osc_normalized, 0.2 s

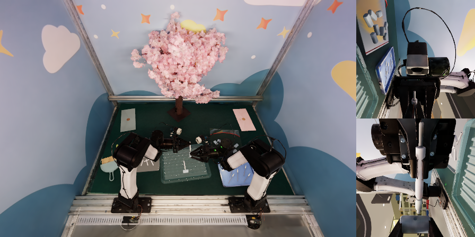R 219 -13 140, -10 99 -1, -2 -1 -100, 30. L 289 5 136, -1 -100 0, 2 0 100, 4. Camera -128 66 883, 63 0 -77, 0 -100 0

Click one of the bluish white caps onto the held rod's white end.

[-0.004, 0.009, 0.002, 0.000, 0.000, 0.000, 0.47, 0.000, 0.000, 0.000, 0.000, 0.000, 0.000, 0.99]
